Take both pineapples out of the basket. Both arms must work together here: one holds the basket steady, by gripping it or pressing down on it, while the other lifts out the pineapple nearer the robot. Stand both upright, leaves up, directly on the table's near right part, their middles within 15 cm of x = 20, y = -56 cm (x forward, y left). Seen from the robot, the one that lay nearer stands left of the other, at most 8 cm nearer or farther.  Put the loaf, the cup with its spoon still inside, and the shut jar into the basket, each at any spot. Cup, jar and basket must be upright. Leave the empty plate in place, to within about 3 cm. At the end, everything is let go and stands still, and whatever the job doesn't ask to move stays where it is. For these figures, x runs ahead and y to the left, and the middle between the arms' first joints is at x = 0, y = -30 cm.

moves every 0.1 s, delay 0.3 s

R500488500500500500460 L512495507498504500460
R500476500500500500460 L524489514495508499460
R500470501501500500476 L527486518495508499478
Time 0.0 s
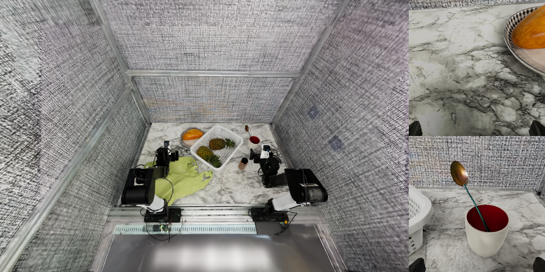C550 R594687380499515599600498501093 L438699383496549587600505502093

R496471503500499499495 L533483521495510499500
R493482503495497499500 L534490517492511499500
R490488501493496498500 L538493518489513498500
R490489501494496498500 L530495513491511498500
R484494500493494497500 L531495512491511499500
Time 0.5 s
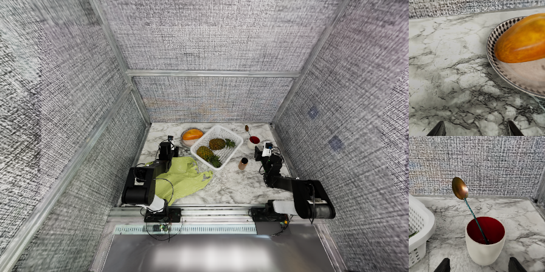C550 R594678380499513599600498501050 L446693390503551586600504494052

R478498499491492496500 L534495512490512499500
R474498498490491496500 L540492517490514499500
R479495499493492497500 L533492514492512499500
R478494499492492496500 L532494511492512500500
R476496498491491496500 L534496511490512500500
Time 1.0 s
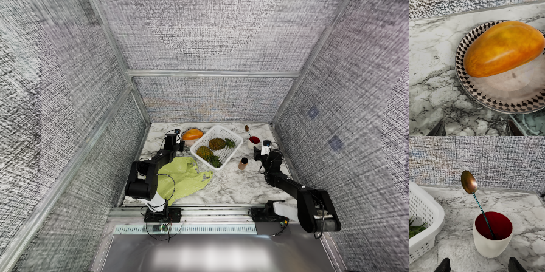C550 R590677379495524597600496507050 L458689397515559579598501481052

R470493497490490495500 L541492515490514500500
R477492498493492496500 L534493511492512499500
R477494497492492496500 L534496509492512499500
R477496496491492496500 L535500508490513500500
R472494496490491495500 L542498513490514500500
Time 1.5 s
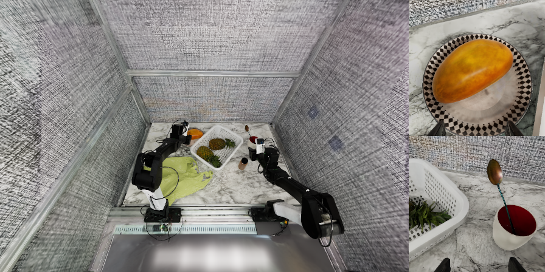C550 R581678378486536592598493518050 L471684406526564572595498468052

R477493497492493496500 L536498508492513500500
R478497497491493496500 L536501506492513500500
R477502496489493495500 L537505506491513500500
R473501496488492495500 L543505511490514500500
R478498497491494496500 L536505506491513500500
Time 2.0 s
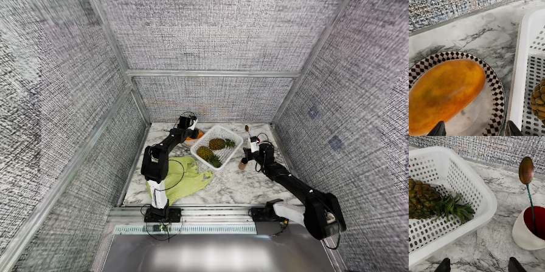C550 R571677376478547586595492529050 L484681412535569563590494457052

R477499496490493495500 L536507503491513500500
R473501495488491494500 L536508503490513500500
R472500496489491494500 L534507505491512500500
R467500494487490494500 L524509498493510500500
R464501491484489493500 L512510490493507501500
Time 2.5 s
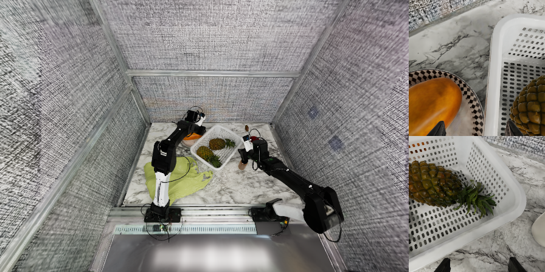C550 R562678375472560575591492540050 L497680419543574552584490446052

R472500493488491495500 L504507490495504500500
R471502491486490494500 L504504494497503500500
R469505488484489493500 L504502497499503499500
R472502491487490495500 L504502497499503499500
R468502488486489495500 L504502498
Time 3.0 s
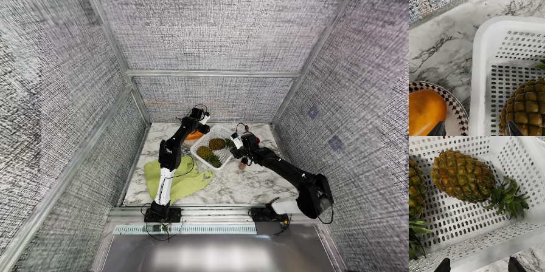C550 R549679374468573561585493552050 L504682420546577545580487441052

R469503486484488495500 L503502499
R471501489487489496500 L502501500
R472502487487489496500
R477503485487491496500
R475501488487491496500
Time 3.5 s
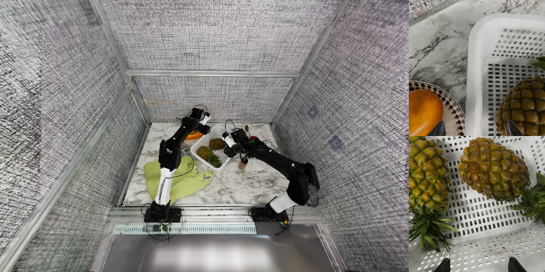C550 R537680373468584544578496563050 L505683419548577543578485439052

R477501488488491497500
R486501489491493498500
R490501489492494498500
R490500490493495498500
R486499492494494499500
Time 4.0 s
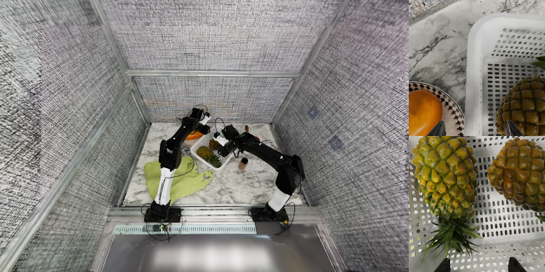C550 R528681371469590530571501570050 L505683419548577542578485439052

R485500491494494499500
R487500491493494499500
R487499492493495499500
R489499492494495499500
R492500492495496499500
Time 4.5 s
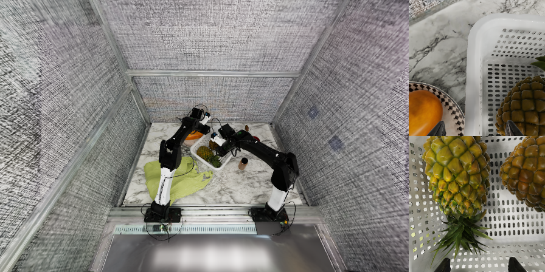C550 R525682370470592524569504573050 L505683419548577542578485439052

R495500492496497500500
R496499493497497500500
R495498494498497501500
R495498495498497501500
R495498496
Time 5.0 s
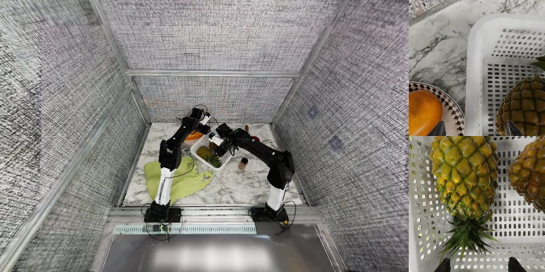C550 R523682369471594520567505574050 L505683419548577542578485439052

R497499498
R498500498
hold
hold
hold
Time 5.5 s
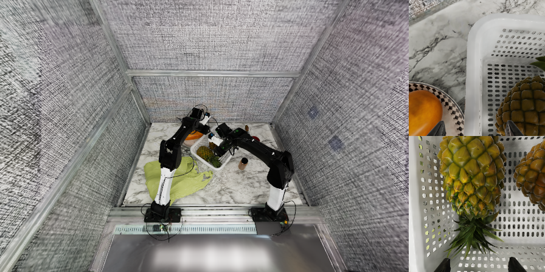C550 R522681368470594517565507575050 L505683419548577542578485439052

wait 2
R498513501500501502500 L502515501500500500492
R496526500500501505500 L504529502500500500492
R494540499500501507500 L504539502
R492541500501501508500 L503539501
R489527506503502510500 L502530504
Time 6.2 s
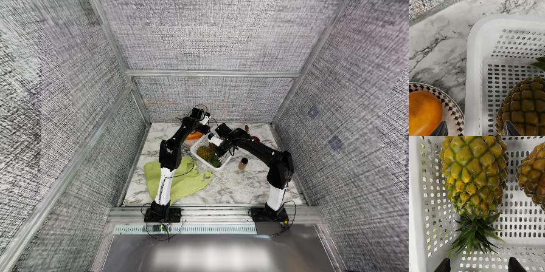C550 R521683367469594517565508576050 L505684419548577543578485439046

R487518510505502510500 L500519505
R487515510505502509500 L500511505
R490517508503502506500 L500508503
R493514505502503504500 L499509501
R494513504501502503500 L498510500
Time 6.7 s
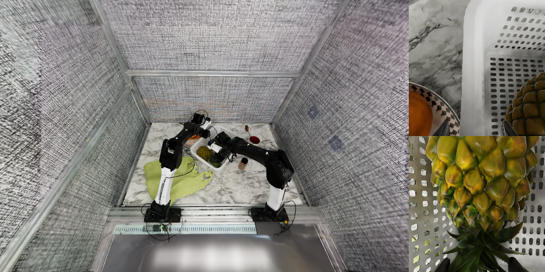C550 R520698366464592515564513576050 L506694419548577542577485438044

R496513502500502502500 L498510499
R496513502 L498509499
R497515500 L498505500
R498515499 L499503501
R498514499 L499502501
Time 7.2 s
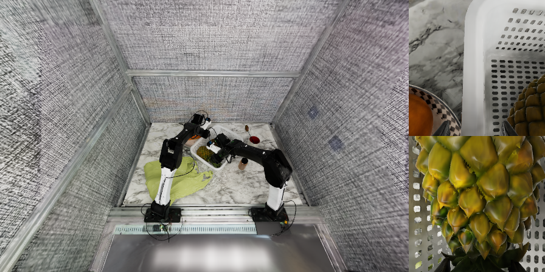C550 R517702368461591517564513576050 L506695420548577542577485438044

R498512500 L499502500
R499510500
R500508499
R501507499
R501506498
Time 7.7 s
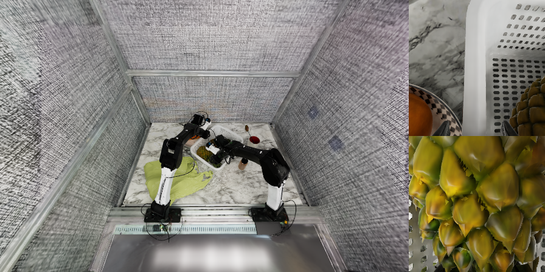C550 R516705368461591517564514576050 L506696420548577542578485439044

R501506498
R502506498
R501505499
R500502500
hold
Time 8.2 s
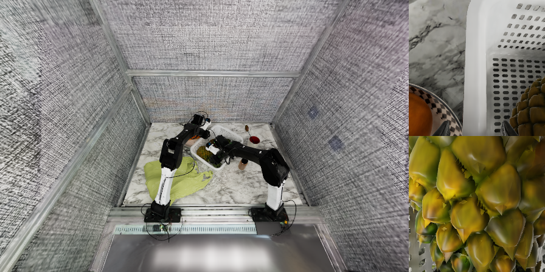C550 R516706368461590517564514576050 L506696420548577542578485439044

hold
hold
hold
hold
hold
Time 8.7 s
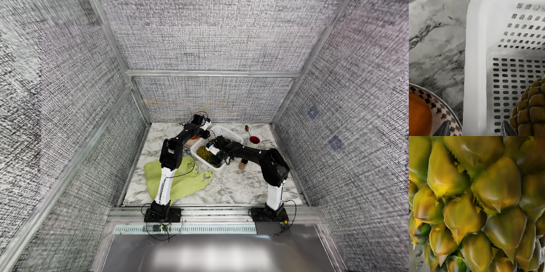C550 R516707368460590517565514575050 L506696420548577542578485439044

R501501499500500500495 L500499500500500500495
R501501499500500500495 L500499500500500500495
R501500500500500500494 L500499500500500500494
R499498501501500500494 L500499500500500500494
R499498501501500501494 L500499500500500500494
R499498501501500501494 L500499500500500500494
R500498501501500500494 L500499500500500500494
R500498500500500500494 L500499500500500500494
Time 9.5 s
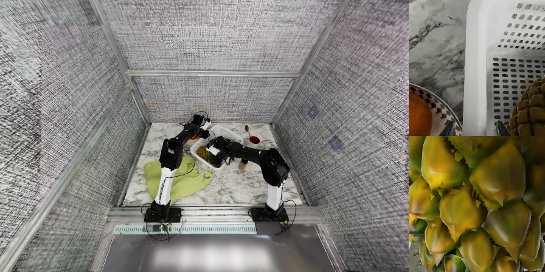C550 R516707367461590517565514575040 L506696420548577542578485439034

R500499500500500500494 L500499500500500500494
R500499500500500500494 L500499500500500500494
R500498500500500500494 L500499500500500500494
R500499500500500500494 L500499500500500500494
R500499500500500500494 L500499500500500500494
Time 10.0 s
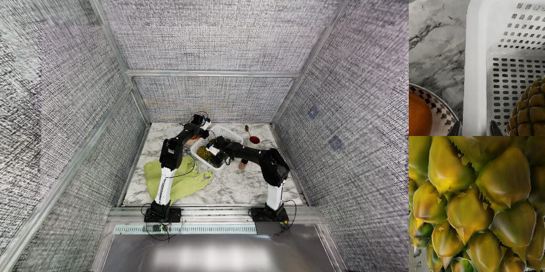C550 R516707368460590517565514575029 L506696420548577542578485439023

R500499500500499500494 L500499500500500500495
R500498500500499500495 L500499500500500500495
R500498500500499500495 L500499500500500500507
R500499500500499500507
hold
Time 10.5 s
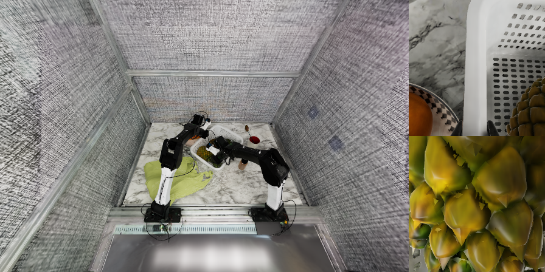C550 R516707368461590517565514574025 L506696420548577542578485439019

hold
hold
R500483500500499500490
R500468500
R503449500504494497490
R505435501507489494490
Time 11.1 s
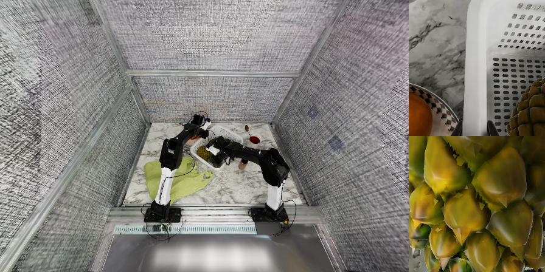C550 R516707368461590517565514574025 L506696420548577542578485439019

R510431499511485491490
R515434497513483488490
R521448488512481484490
R523458483511481482490
R527463482511481480490
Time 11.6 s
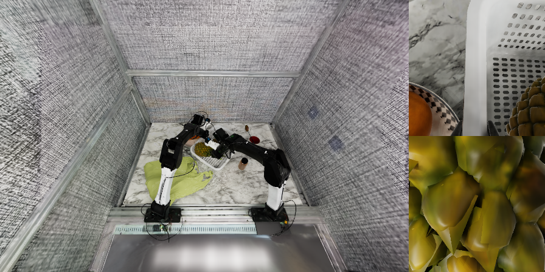C550 R516690369464592518557507582023 L506696419548577542578485439019

R528461481512482481490
R529460480514483481490
R530461479515483482481
R531465477515483481481
R531468478515484481482
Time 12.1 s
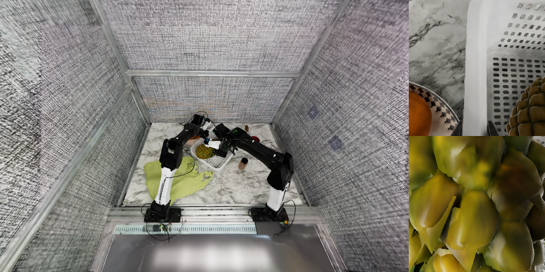C550 R522676363478596519533489594019 L506696419548577542578485439019

R531473478514485480490
R532478478514485480490
R532483479514486479490
R533486480514486479490
R531486483514486479490
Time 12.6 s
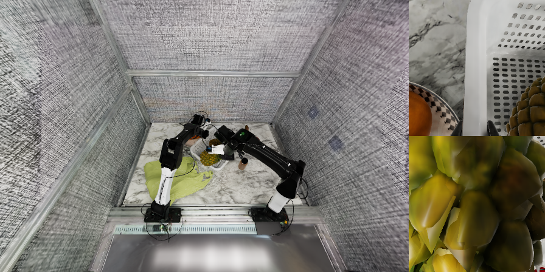C550 R530665353491595530504471596019 L506696419548577542578485439019

R530487486514486479490
R528488488515486479490
R527490489515486479490
R527492491516487479490
R526493493516487479490
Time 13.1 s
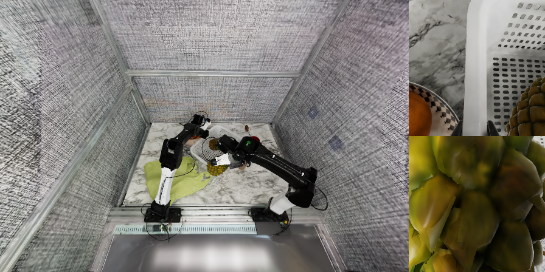C550 R538661343504591540474462589019 L506696419548577542578485439019

R525494495516487479490
R524495497517487479490
R523497499517488479490
R522498500518488479490
R519499502519488480490
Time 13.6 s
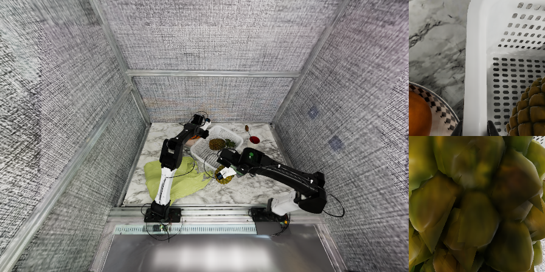C550 R544661336513583553446461575019 L506696419548577542578485439019

R518499503519487480490
R516499505519487481490
R515499506520487481490
R514500506520487481490
R514501506520486481490
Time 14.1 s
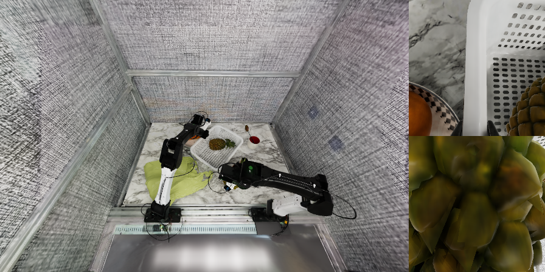C550 R550665332521572567423470556019 L506696419548577542578485439019

R513502506520486481490
R512503506521485481490
R510508505520487483490
R508510506518489485490
R505505506516492490490
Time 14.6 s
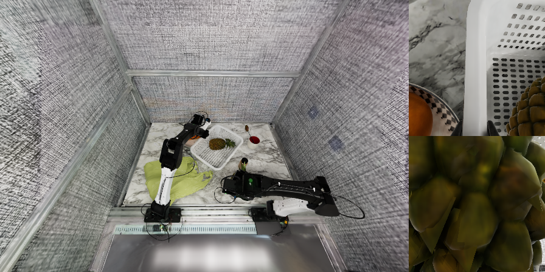C550 R555671331520557580408483535019 L506696420548577542578485439019

R502502507514495495490
R501500507513497498490
R502501507511499499490
R502499506510499499490
R502498505510499498490
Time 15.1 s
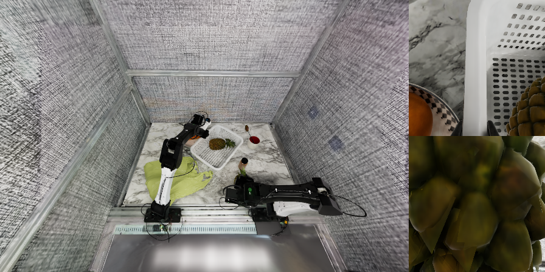C550 R557680331517547587403495522019 L506696420548577542578485439019

R503499505510500498490
R504500505509500497490
R504500505509500497490
R505500505509500498490
R505499505508500497490
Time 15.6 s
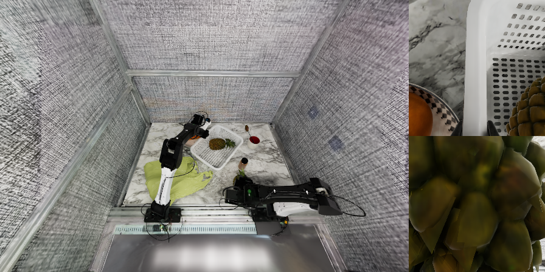C550 R557683331515546588402493521019 L506696420548577542578485439019

R505499504507500497490
R505499503506501497490
R506499503506501497490
R506499503506501497490
R506499502505501497490
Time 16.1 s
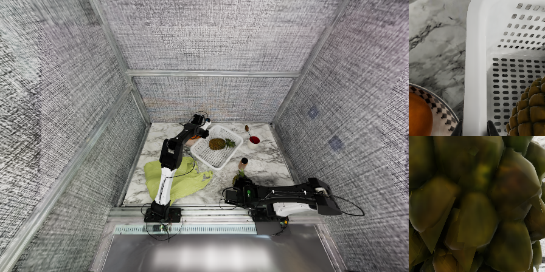C550 R556683331515543589402492520019 L506696420548577542578485439019

R506499502504501497490
R505500501503501498490
R504500501
R502500500
hold
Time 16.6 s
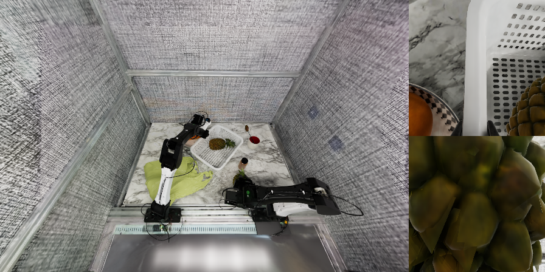C550 R557683332516540590402493520019 L506696420548577542578485439019

hold
hold
hold
R504501502497499502490
R508502505494499505490
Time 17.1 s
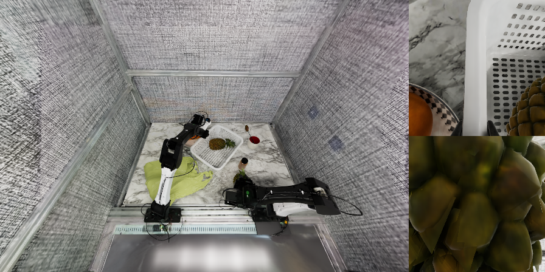C550 R557683332516537591402493521019 L506696420548577542578485439019

R510503506493499508490
R507503507492499508490
R501503506493498507490
R499503506494498507490
R499503506494498508490
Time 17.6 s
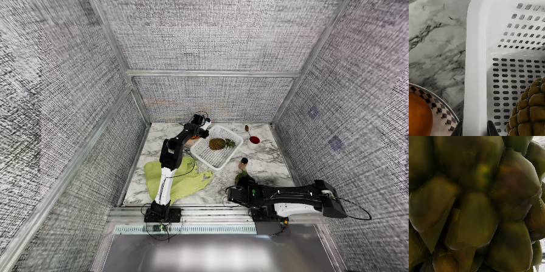C550 R561683333515541590403489521019 L506696420548577542578485439019

R500503506493498509490
R498502504495498507490
R495502502496497505490
R493501501498497504490
R494501501498498504490
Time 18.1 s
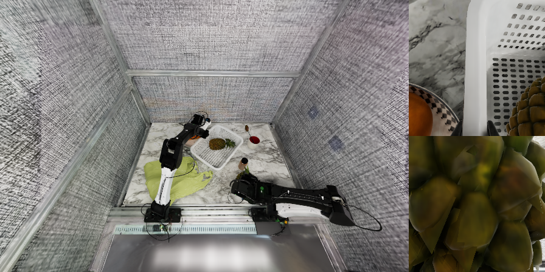C550 R564684335513548587404484523019 L506696420548577542578485439019

R494501501498498504490
R494501501498498504490
R494501501499498504490
R495501500499499504490
R496500500500500503490
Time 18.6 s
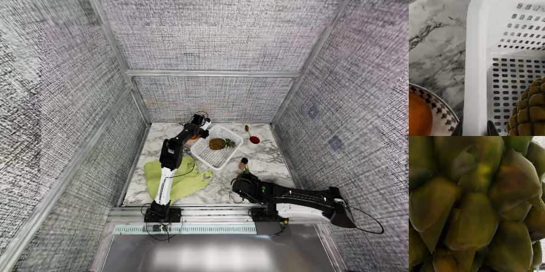C550 R564684336512550586404484522019 L506696420548577542578485439019

R497500500
hold
hold
hold
hold
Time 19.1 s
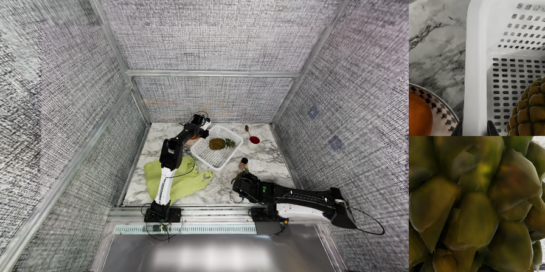C550 R563684336510550586404483521019 L506696420548577542578485439019

hold
R500499501500500501540 L500501500500500500531
R500499501500500501540 L500501500500500500531
R500500500500500500540 L501501499499500500517
R501499500500500499537 L501501498
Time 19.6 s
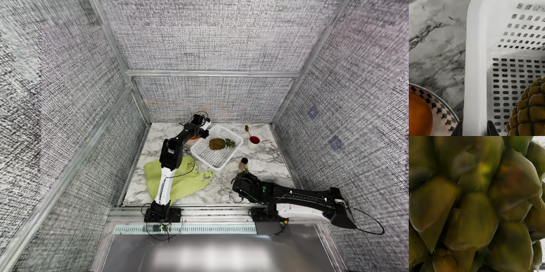C550 R563684336510550586404482522023 L506696420548577543578485439026

R502498500501500499530 L501502497
R502497501501500499513 L500501498
R502497501 L500501498
R502497501 L500501498
R502497501 L501500499
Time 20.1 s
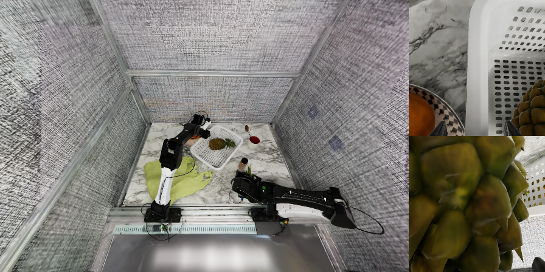C550 R562685335508552585404481521092 L506696420547577544578486439049

R502497501 L501500499
R502498501
R501487490 L501486500
R499476479 L501472500
R498460469500502501500 L498461501502502500540
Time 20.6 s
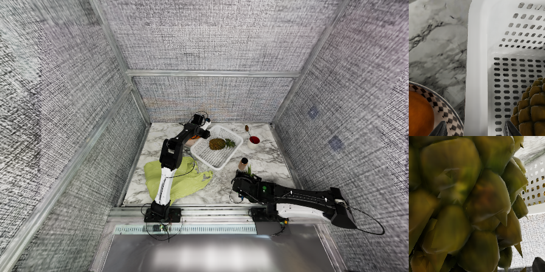C550 R562685335508552585404481521092 L506696420547577543578486439049

R500452464499504503500 L494460499502504501540
R511456475495508506500 L484477495502509505524
R520462487491510508500 L475489494504513508500
R525470503486512510500 L461498496506517510500
R523474511482511512500 L452496498509519511500
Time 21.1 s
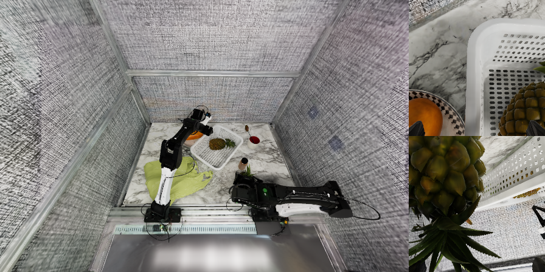C550 R557673326502554584404477517092 L507683421548575545577488438090

R518480521480509513500 L451495497512522512500
R509486526479505513500 L454494495514524512500
R497495517484498510500 L472490493512519508500
R485498521485495512500 L476489493513519507500
R479500527485495514500 L475491493514521508500
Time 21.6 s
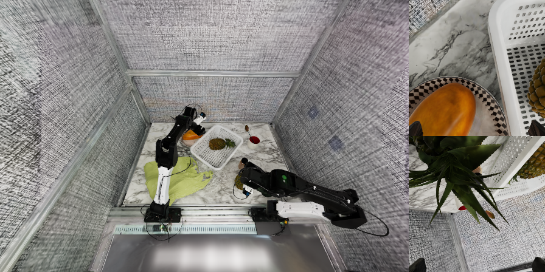C550 R568659331510566574416466542092 L491684422547578541566500425092

R483497526488498514500 L479490494512517506500
R478498530489498516500 L473492497514517506500
R474502533487498517500 L471494496515518507500
R478497529490500516500 L478493496513516506500
R476500532491502517500 L476493498514517506500
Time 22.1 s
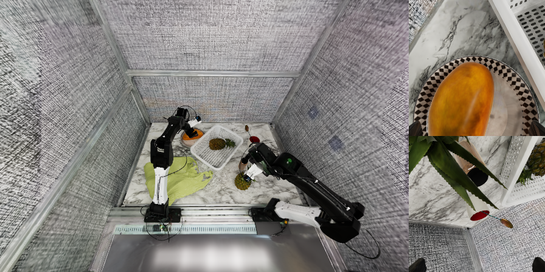C550 R570658342508580560424466556092 L480686421547579540549514414092

R474504532489502519500 L475494498515519507500
R476503529491502517500 L478495496513517506500
R477506533491504518500 L478495495513516506500
R474508533490505519500 L480493496513515505500
R475506530491505518500 L484491496512514504500
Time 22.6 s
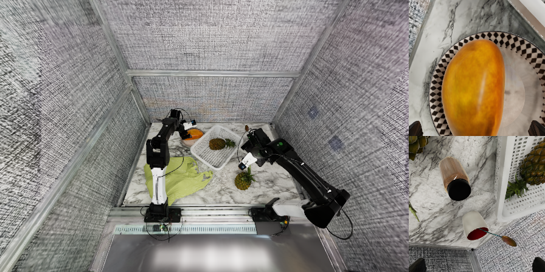C550 R566660354500588547433465566092 L470689420548578540531527409092

R475510533490507518500 L490488497509510502500
R473512532489507519500 L496487497507507501500
R475510530490507518500 L500487496505505500500
R475513531489508519500 L501487496504503499500
R474514531489509519500 L501487496504503498500
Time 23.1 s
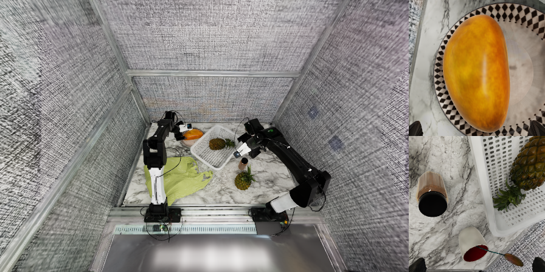C550 R561665367490593536444465575092 L463692420548578540517537409092

R475511529490508518500 L501487496503502498500
R474515530488509518500 L500488497503502499500
R473516531487509519500 L499492499
R475515528488509518500 L498498499
R476518524487508518500 L498503499
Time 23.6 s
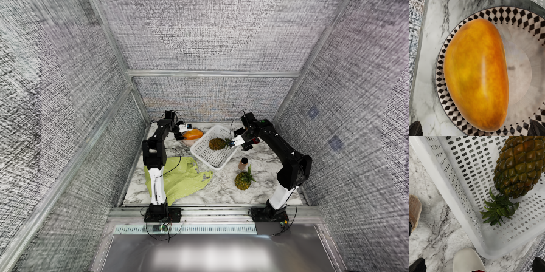C550 R556671380479594526458467585092 L464690419549577541514539409092

R478516520487508517500 L498504499
R478513519488507516500 L499502500
R480513515489506515500
R484509506490504512500
R485508504491504511500
